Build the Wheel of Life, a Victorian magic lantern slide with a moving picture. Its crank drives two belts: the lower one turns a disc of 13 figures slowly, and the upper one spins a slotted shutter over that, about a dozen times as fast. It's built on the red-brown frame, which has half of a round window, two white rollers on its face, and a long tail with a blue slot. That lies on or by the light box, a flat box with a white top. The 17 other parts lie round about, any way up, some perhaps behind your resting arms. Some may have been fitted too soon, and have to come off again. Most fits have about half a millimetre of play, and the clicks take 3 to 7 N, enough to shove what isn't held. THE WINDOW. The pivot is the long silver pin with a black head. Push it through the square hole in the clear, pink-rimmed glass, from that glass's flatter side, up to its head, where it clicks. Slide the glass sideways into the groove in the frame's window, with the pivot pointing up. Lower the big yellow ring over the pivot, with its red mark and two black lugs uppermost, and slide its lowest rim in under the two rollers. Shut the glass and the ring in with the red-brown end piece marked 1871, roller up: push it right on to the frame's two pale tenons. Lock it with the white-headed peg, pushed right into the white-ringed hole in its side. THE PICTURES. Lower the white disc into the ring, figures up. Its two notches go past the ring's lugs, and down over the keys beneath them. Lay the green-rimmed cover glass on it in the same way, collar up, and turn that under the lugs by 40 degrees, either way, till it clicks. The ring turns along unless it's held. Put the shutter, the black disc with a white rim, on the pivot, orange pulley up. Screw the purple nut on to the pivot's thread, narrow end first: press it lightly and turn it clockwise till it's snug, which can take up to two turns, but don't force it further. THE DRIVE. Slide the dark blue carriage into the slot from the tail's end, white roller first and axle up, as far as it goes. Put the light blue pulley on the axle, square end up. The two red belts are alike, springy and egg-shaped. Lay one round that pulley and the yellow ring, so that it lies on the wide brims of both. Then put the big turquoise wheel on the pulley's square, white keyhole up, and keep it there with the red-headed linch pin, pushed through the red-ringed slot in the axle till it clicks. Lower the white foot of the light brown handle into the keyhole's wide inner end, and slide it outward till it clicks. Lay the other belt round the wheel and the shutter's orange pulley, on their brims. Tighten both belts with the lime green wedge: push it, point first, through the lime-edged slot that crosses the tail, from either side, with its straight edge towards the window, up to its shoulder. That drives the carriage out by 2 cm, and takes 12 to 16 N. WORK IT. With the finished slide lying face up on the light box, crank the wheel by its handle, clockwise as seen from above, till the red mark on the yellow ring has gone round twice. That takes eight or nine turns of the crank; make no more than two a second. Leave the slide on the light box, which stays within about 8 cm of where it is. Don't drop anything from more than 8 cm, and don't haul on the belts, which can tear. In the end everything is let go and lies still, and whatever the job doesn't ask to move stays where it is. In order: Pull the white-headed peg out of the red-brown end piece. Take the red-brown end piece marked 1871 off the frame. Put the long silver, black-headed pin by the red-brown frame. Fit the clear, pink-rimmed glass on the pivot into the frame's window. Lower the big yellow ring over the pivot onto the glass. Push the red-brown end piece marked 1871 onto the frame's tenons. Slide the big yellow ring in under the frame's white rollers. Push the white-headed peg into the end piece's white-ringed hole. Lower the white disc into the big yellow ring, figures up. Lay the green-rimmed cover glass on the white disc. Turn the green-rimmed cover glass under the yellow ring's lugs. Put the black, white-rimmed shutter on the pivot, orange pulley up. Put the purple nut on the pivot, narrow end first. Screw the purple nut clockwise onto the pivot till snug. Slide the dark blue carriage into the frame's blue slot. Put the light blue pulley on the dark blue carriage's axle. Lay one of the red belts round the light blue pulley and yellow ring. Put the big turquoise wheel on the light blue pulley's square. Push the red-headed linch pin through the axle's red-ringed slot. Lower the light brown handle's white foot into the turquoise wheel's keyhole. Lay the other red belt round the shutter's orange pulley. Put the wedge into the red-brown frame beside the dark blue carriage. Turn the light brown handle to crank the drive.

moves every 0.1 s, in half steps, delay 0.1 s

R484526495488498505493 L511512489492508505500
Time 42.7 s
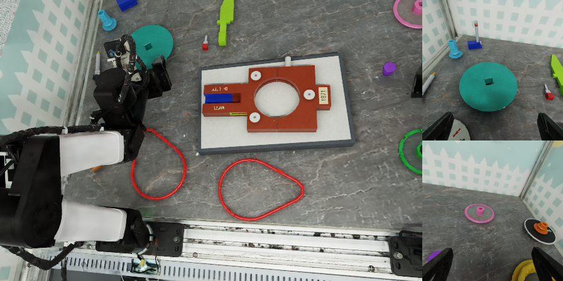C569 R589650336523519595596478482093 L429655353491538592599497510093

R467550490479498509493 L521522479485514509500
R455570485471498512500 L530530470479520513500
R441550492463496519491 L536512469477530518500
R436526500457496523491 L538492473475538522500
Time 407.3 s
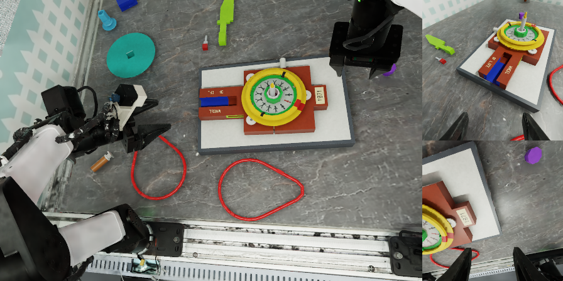C569 R546645327504599491596493474048 L445652318577548542547503412058

R555498597541492515500
R553498595543490513500
R555498597543490511495
R559498598543490511495
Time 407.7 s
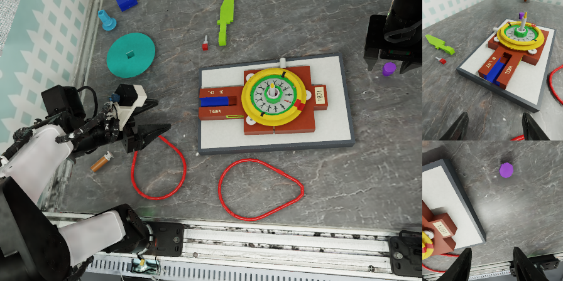C569 R559646330503600491596495474046 L445652318577548542547503412058

R561498600543490509500
R565500598543490507500
R567498598542488505500
R567498600542488503500
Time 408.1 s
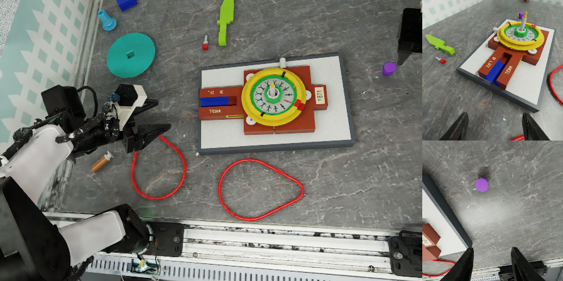C569 R573648332501600492596497474044 L445652318577548542547503412058

R571500599542488503500
R575502601542488501500
R579506603542490499500
R581508605540490497500
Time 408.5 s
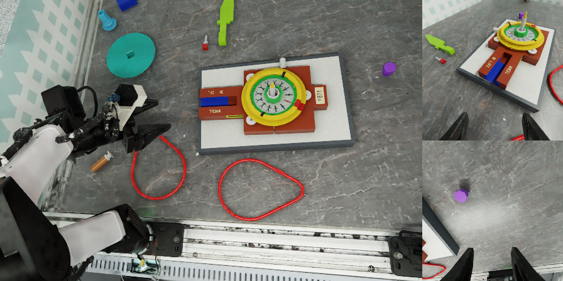C569 R585648334500600495597499475044 L445652318577548542547503412058

R586512608540490497500
R586512610538490495500
R592512610538490495500
R594510610540488493500
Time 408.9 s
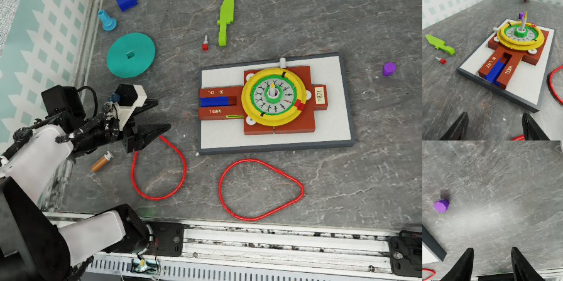C569 R598649337499600496597500475044 L445652318577548542547503412058

R595510606538488491500
R597512604538488491500
R601512605537488489500
R601512601535488490500
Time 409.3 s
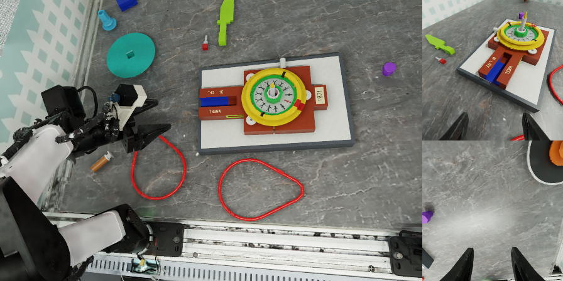C569 R611651340499600499597501477044 L445652318577548542547503412058

R605512601535486488500
R603510597535486488500
R595510594533486488500
R580508589533488488500
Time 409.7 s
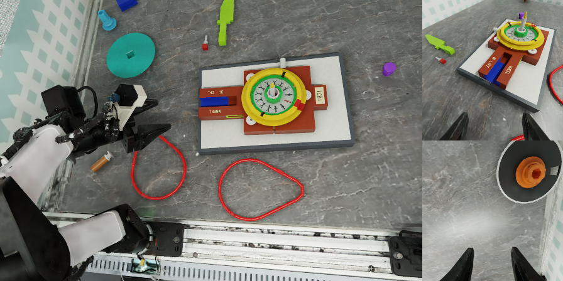C569 R624652344499600502598501480044 L445652318577548542547503412058

R570508585531488488500
R564508582531488488500
R562506582531490486500
R559506578529492486500
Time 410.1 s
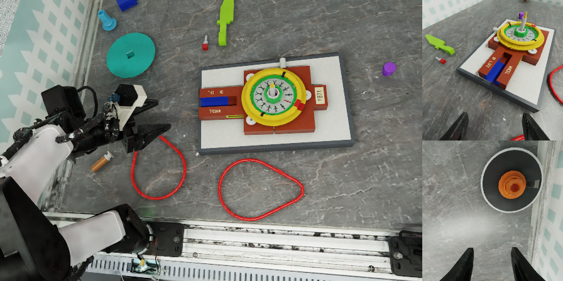C569 R630653346499600503599501484044 L445652318577548542547503412058

R555506578529494486500
R551506577529494486500
R551508575529494486500
R551508575529494486500
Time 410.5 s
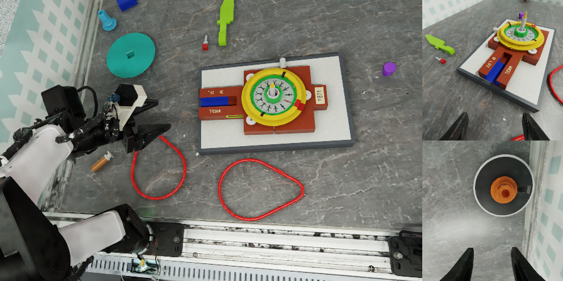C569 R633653347500600503599501486044 L445652318577548542547503412058

R553508577531494486500
R549506575529496486500
R543506573529496486500
R539504574529496486500
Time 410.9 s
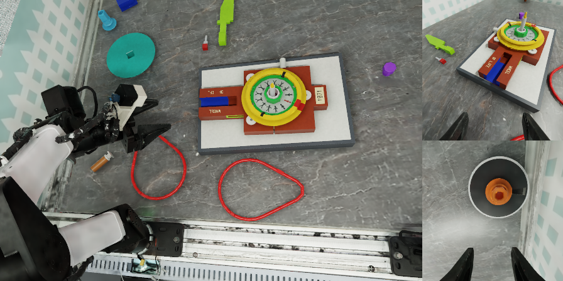C569 R636653348500600504599501487044 L445652318577548542547503412058

R535506572529498486500
R537506572529498486500
R537506572529498486500
R535504572529498486500
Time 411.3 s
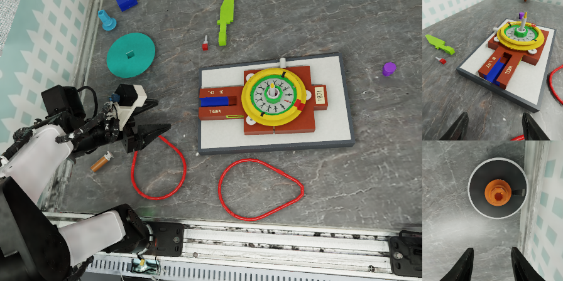C569 R636654348500600504599501487044 L445652318577548542547503412058

R533500566527498488500
R530494558527498488500
R527488550523500488500
R523490541519500489500
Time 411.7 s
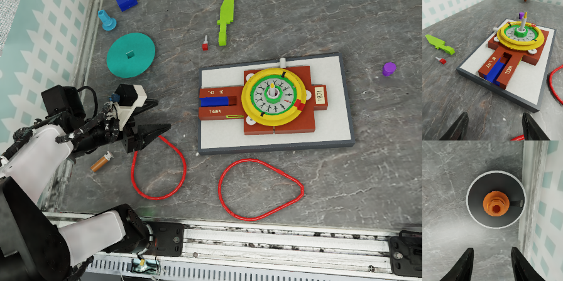C569 R638655352501600510599500488044 L445652318577548542547503412058

R518492529513500491500
R516492523512500493500
R509494513508500495500
R505496508
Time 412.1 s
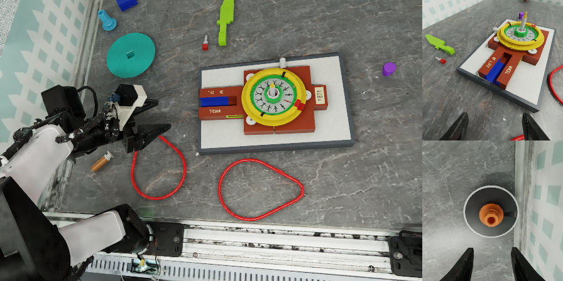C569 R640655356504599515599497488044 L445652318577548542547503412058

R502496502
R500498496
R498498494
R498498494
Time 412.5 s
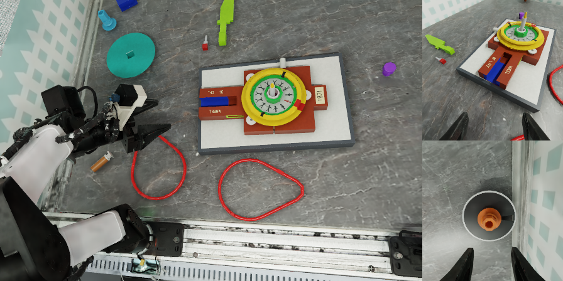C569 R640655357505599516599497488044 L445652318577548542547503412058

R498498496
R498496496
R500494498
R500494498
